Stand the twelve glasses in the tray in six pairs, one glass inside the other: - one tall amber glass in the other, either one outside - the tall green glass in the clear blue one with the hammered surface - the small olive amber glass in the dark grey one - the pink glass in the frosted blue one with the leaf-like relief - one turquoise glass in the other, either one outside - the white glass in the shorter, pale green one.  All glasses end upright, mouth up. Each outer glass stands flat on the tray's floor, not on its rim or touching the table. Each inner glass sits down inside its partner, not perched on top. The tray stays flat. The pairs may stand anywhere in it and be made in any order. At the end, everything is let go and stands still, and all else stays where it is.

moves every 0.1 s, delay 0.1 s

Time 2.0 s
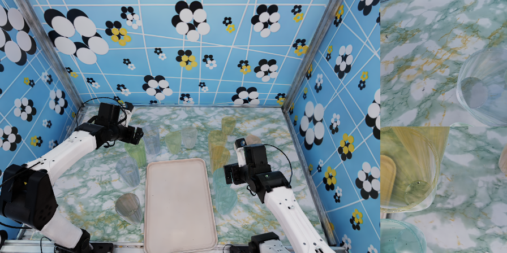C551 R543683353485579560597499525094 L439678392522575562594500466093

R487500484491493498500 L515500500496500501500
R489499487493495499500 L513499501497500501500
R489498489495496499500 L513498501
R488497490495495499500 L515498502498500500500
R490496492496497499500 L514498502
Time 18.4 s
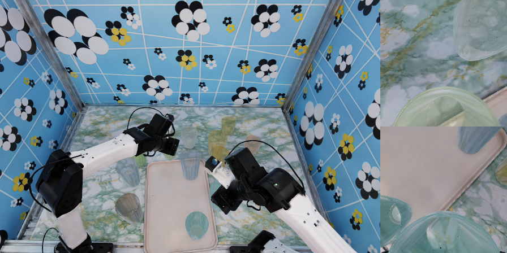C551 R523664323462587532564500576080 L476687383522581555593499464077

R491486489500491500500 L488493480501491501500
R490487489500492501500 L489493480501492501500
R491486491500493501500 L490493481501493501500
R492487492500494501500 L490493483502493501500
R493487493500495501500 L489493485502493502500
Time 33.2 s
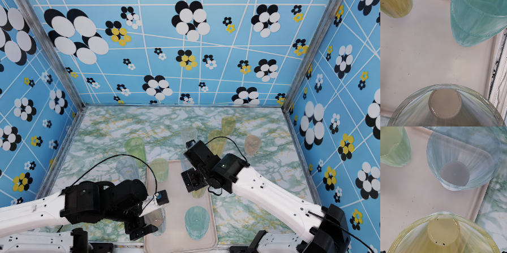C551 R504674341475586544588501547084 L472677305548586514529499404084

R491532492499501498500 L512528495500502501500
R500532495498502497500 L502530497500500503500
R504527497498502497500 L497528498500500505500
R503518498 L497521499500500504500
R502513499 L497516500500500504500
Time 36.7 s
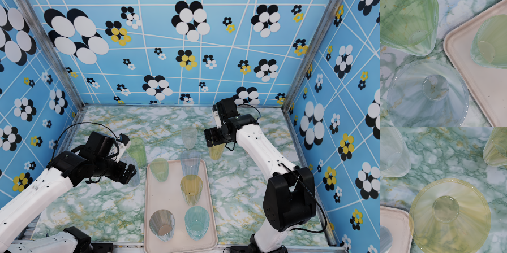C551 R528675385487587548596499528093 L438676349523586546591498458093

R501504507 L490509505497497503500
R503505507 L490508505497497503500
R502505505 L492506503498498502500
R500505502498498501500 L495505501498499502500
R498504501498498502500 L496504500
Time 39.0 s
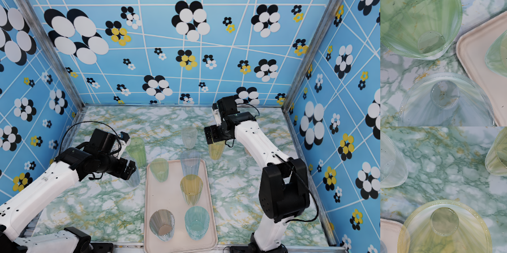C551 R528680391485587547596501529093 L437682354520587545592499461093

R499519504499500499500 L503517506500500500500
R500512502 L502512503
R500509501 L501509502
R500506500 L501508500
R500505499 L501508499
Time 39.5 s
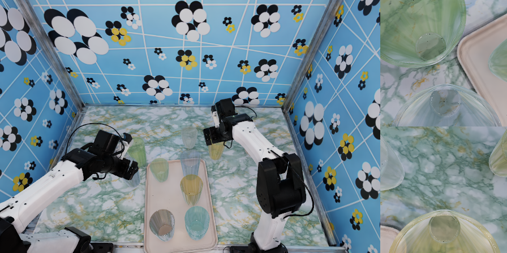C551 R528685392485588546596501529093 L437685356519587545592499461093

R501506499500501499495 L500508499499500500495
R501506499500501499495 L500509499499500500495
R501506499500501499492 L500507499499500500492
R500504499500500500492 L501504499500500499492
R500503497499500500492 L500502498499500500492
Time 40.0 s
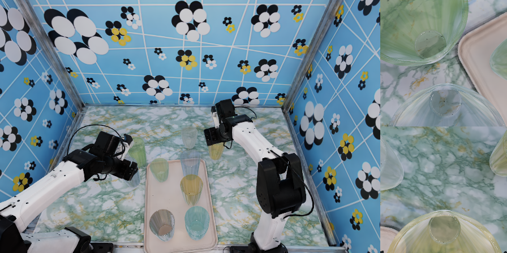C551 R528686392485587546596501529085 L437687356519588544592500461085

R501504494497500499492 L499503495497500500492
R501496491496500499495 L498495493497500501495
R501488489495499499495 L498487492496499501495
R499476480495496499506 L503479489497502501506
R497465473496494499500 L510472489499504500500
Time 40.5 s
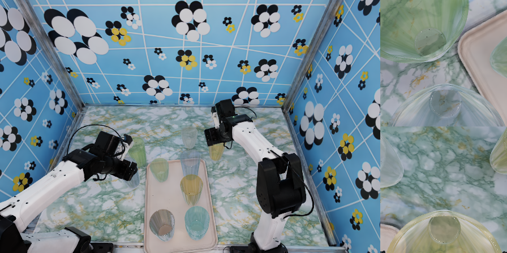C551 R528685391486589544596501529084 L437687355518589543592500461084

R495458472499493500500 L514470491501506499500
R492449469502490501500 L517472490502507499500
R490444467504489502500 L518474488502508498500
R490448468504489502500 L517476488502508498500
R490451466503488502500 L519477487503509498500
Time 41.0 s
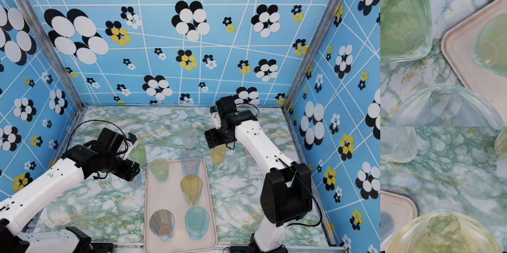C551 R527675381485590540593500536084 L442681352521589540589500454084

R489453465502487502500 L522477486503511498500
R491460469501488503500 L520479488503510497500
R491459467501487503500 L520481487503510497500
R491459463501486502500 L521482486503511497500
R491462465501487502500 L521483487503511497500
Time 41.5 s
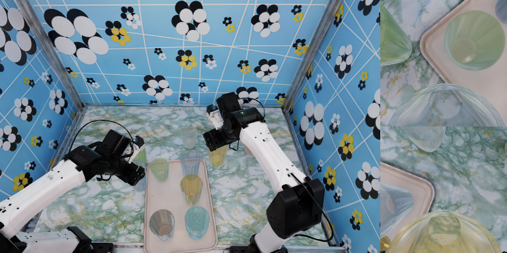C551 R524664372479590538588500548084 L449679347526589538583500444084

R488458465502488503500 L522483486503512497500
R488455466503488504500 L524483486503513497500
R489461473504491504500 L522483488503511497500
R487465472504491504500 L522485488502511496500
R487471471503492503500 L521488488501510497500
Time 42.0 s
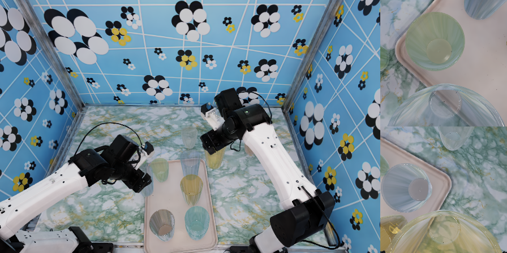C551 R520653363474589536581500558084 L456678342530589535574501433084

R485473472503492503500 L522489488501510497500
R487476475503493503500 L517489492501507497500
R490479479503495503500 L512488496501504497500
R493481482503496503500 L508488499501502496500
R494482484503497503500 L508488500501502496500
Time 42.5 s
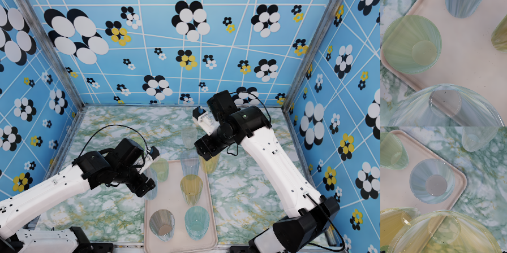C551 R514649355470589534575500566084 L460678339533589532569501428084

R495482486503498503500 L507488500501502496500
R495481486504498503500 L507488500501502496500
R496481487504499503500 L506489500501502497500
R496481487504499503500 L504493499
R499482489504500503500 L502497498
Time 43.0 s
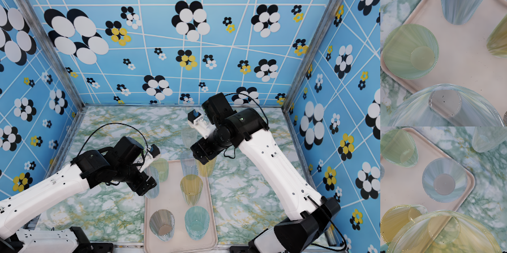C551 R511649352469589532572500569084 L462675339536588533568500427084

R501483492503500503500 L500500498
R502483494503500503500
R502484494503500503500
R502484495504500503500
R502485495503500503500
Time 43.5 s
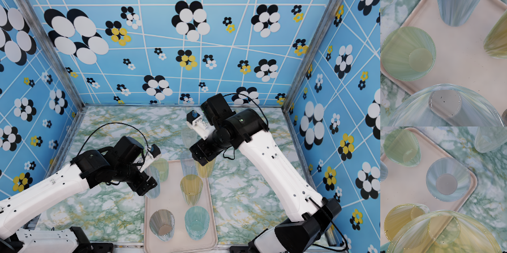C551 R510648351468589532572500570084 L462675339536587532567499426084

R502486495503500503500
R501490497502500502500
R500496498
hold
R499502500
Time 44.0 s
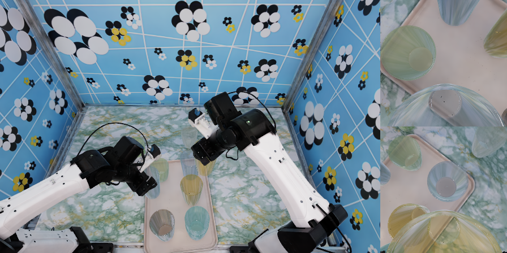C551 R511644350466587535572500569084 L462675339536588532567499426084

R499502500
R498502501
R498502500
R499502501
R499502501
R499502501
R499501501
hold
R491498492
R483495483
R474493479501499501500
R472493480503499502500
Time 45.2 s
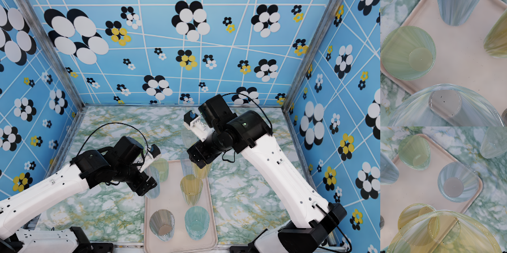C551 R506643346464587533569501572084 L462675339536588532567499426084

R476503486504500502500
R479511490504500502500
R490525498504502502500
R498531503504503502500
R502532506505503502500
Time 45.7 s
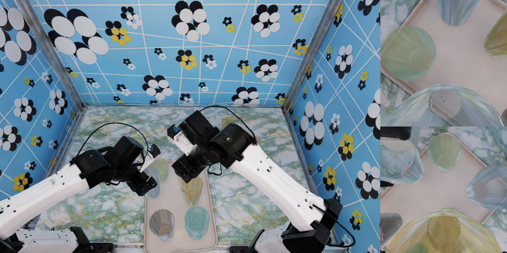C551 R497649338461587530565503576084 L462675339536588532567499426084

R503535505504503501500
R502533506504502500500
R502529506504502501500
R502519505504502502500
R503514503504502501500
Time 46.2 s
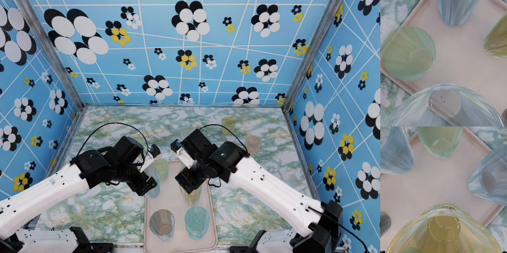C551 R499666337465589529566502575084 L462675339536588532567499426084

R502505503504502502500
R502500504504502502500
R503498504503502501500
R503498503503501501500
R506500500501501499514
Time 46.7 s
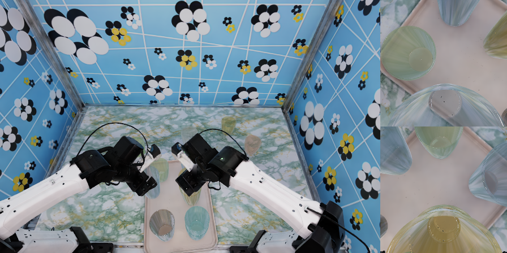C551 R498669337464588530566502575084 L462675339536588532567499426084

R508502498500501498509
R507493499500500498507 L501499501501499500500
R507485501501499498500 L501498503501498499500
R515481509501502498500 L512502497501503498500
R522482517500504498500 L523505490502507498500
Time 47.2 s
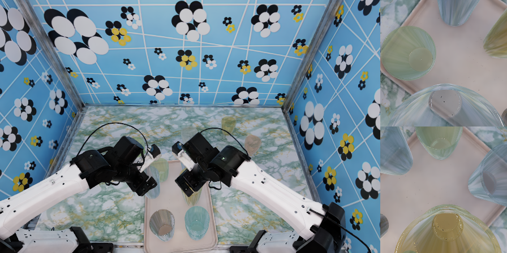C551 R499666338463587531566501575093 L462675339536587532567499426084

R530490520498507497495 L530512487502508498500
R532495519497506496495 L531518488501506498500
R531499518496506496500 L523524493500503499500
R530500519496506496500 L516527497499501500500
R530502519496507496500 L508524500
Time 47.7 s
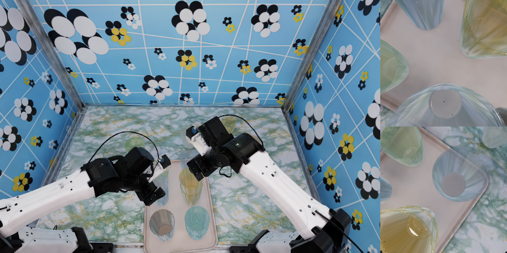C551 R510660347467587537575501566089 L471680332540587528558499419084

R530502520497507497500 L504519502499498500500
R530505520497508497500 L504512503
R529506521497508497500 L505507503
R528508521496509498500 L504505503
R527510521497510498500 L503506502
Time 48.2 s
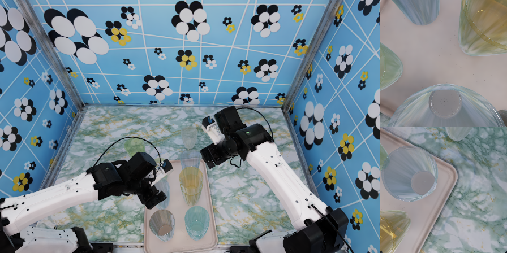C551 R522661357474588539584500555089 L471684332540587528558499419084

R527513521497511498500 L500508500498498502514
R526514522497511498500 L497510498497498504509
R528520524497513498500 L496497501498499503507
R531524525497515498500 L496484505499499502500
R527522521497513498500 L496478506
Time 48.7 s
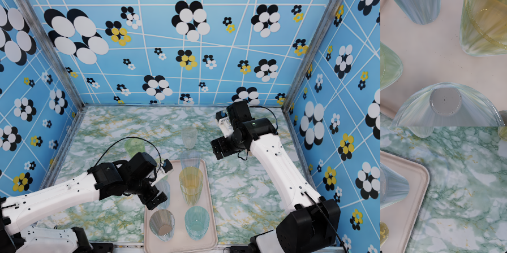C551 R532665366481590540591501541089 L471685332539588528559499419092

R527524518496513498500 L489480517500495500500
R527525518495513498500 L479488525498492502500
R529526518495514498500 L472493530498489503500
R530526518495514498500 L474492532498488502500
R531524518495514498500 L475493531498488501500
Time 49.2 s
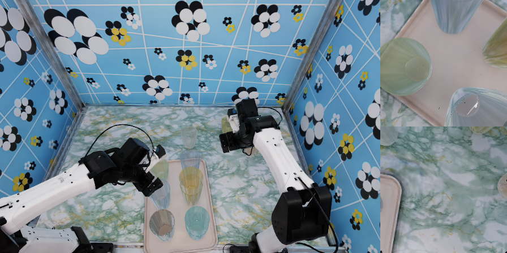C551 R542672374488591540597502525089 L466677342537586534568500427093

R531522518495513498500 L476496531497487501500
R531521520495513498500 L476497532498486501500
R531518522497512498500 L476497533498485500500
R530514523498511498500 L477498533498485500500
R531514523498511498500 L475501534498484500500
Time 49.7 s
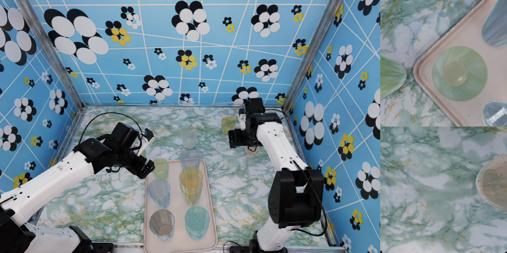C551 R553681382494593536599503510089 L455675355529586541581500441093

R531515522498511498500 L475505533498485500500
R530516520497510498500 L476507531498486500500
R522512513497507498500 L485504523499490500500
R519510511498506498500 L488501522500492499500
R517508509498505498500 L489500520501493499500
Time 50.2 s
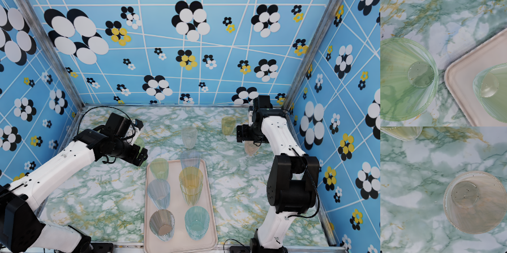C551 R562685389498594535600502499089 L447677366522588543590500456093

R517509509498505498500 L488500521500493499500
R517510508498505498500 L490501518500494499500
R515509506497505499500 L492501516500495499500
R513508505497504499500 L493501514500495499500
R512507505497504499500 L494500513500496499500
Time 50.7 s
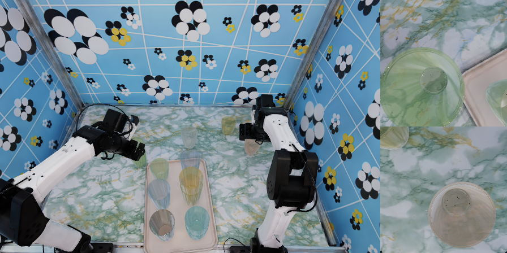C551 R566687393500594535600502495089 L442678371519587545592500462093

R512508502497503499500 L495500513500496499500
R512509502497503499500 L494500513500496500500
R511509501497503499500 L495500512500496500500
R509507501497503498500 L496500510500497500500
R507506501497502498500 L497500507
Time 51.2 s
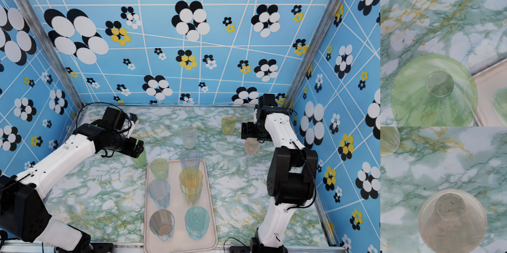C551 R568689394501594535600502492089 L441678374518587545593500464093

R506505500498502498500 L497499507
R506505499497502499500 L498499506
R506506498497502499500 L498499506
R505505498497501499500 L498500505
R504504497 L498501502
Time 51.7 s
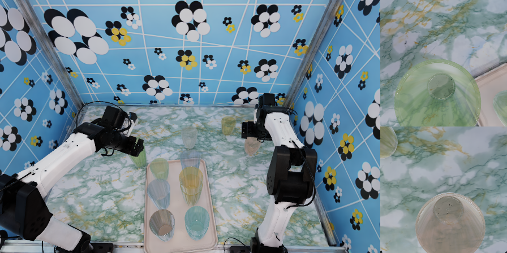C551 R569689395501594534600502491089 L441678375517587546594500465093

R502501497
R501500498
hold
hold
hold
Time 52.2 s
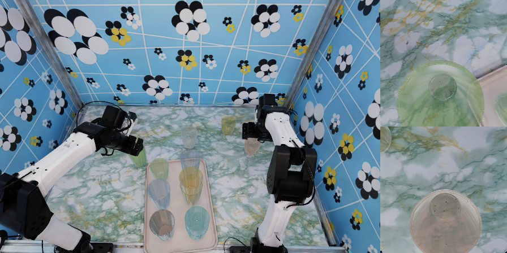C551 R570690394502595532600501491089 L440678375517587546594500466093

hold
hold
L498500501
L495500501
L496500501
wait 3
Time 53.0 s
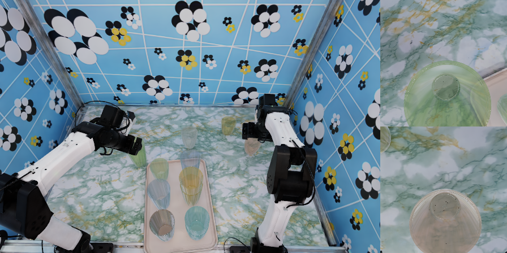C551 R570690394502595532600501490089 L439678376516587546595500468093

hold
R501509507502500500500 L504508506501502499500
R502518513 L507516514
R502526513 L506523515
R502531510 L505526512
R501526504499500500500 L503522506499501500500
R501519503 L502518502
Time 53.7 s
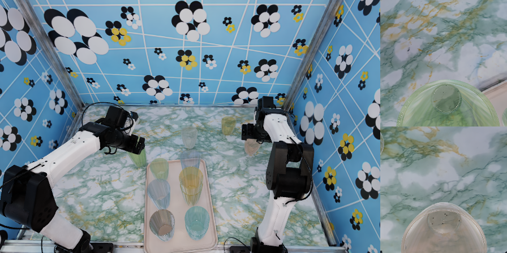C551 R570696397502594533600501490089 L440684380516587546594500467093

R500512502500500500495 L501514500
R500509500500500500495 L501511498
R500508498 L500509497
R500508498 L500509496
R500508497499500500495 L500509495498501500495
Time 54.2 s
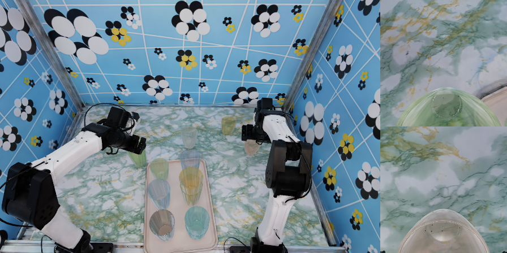C551 R571698399503594534600501490084 L441685382516587547594500467093

R500508497499500500495 L500510495498501500495
R500506497499500500492 L500508496498501500492
R500503499499500500492 L501504498499501500492
R500502498499500500492 L500502497498500500492
R499502495497500500492 L499503495497500501492
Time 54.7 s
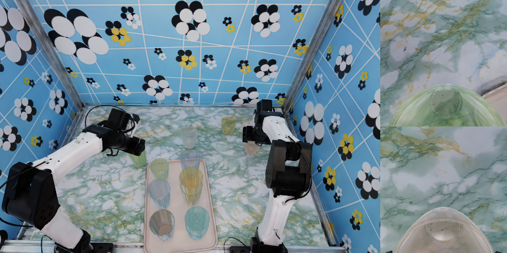C551 R571700398502594533600501490074 L440687381516587546594500467085

R499494495497500500495 L499495492496501501495
R499485494497500500495 L498487489495502501495
R488475490497498500506 L501473485495504501506
R478465489499496500500 L504459484497506500500
R470461487501494500500 L508450481500508500500
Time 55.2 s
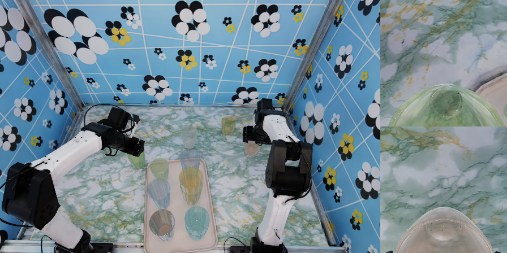C551 R570699396502596529600501490074 L440685378516590541594499465084

R464455485502493500500 L510446475501510499500
R463450485504493500500 L512448468501512499500
R465450485504493500500 L515449465501514499500
R466452484503493500500 L516453463501514499500
R467455482503492500500 L515455463501515499500
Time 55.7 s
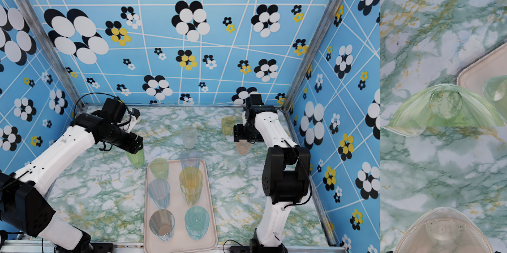C551 R557689391499596528600501502074 L444670372521590539589499454084

R467456481502492500500 L515456464501515499500
R466456480503491500500 L516455466501514498500
R466456480503491500500 L516457468502513498500
R466457479502490500500 L516461468502512498500
R467457478502490500500 L515466468502511498500
